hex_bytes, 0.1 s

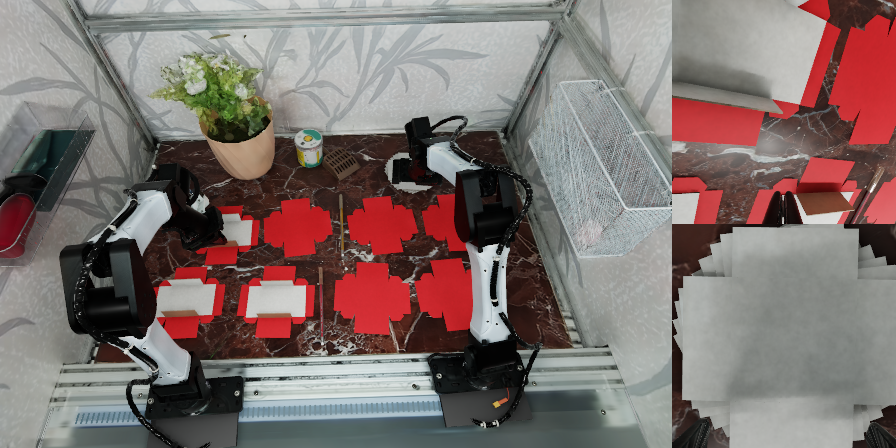R 209 867 707, 3 91 41, 100 1 -8, 88. L -290 804 471, 33 93 16, 87 -36 33, 0. Camera 903, -1 84 54, 100 2 0

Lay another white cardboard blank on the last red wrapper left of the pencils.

7F680180F800800800077800800800800800800FFF
